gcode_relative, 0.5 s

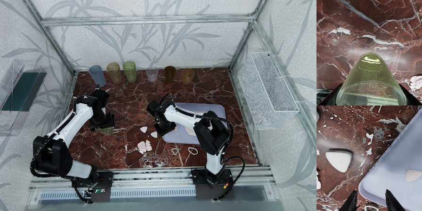R 234 -73 52, -3 -2 -100, 48 -88 1, 41. L 240 243 122, -1 0 -100, 22 -98 0, 72. Camera -132 -36 963, 51 0 -86, -2 -100 -1

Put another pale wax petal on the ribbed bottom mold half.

T1 G91 G1 X30.1 Y-46.8 Z-5.5 A0.5 B0.0 C1.9 S42.3
T2 G91 G1 X0.0 Y0.0 Z0.0 A0.0 B0.0 C0.0 S51.9
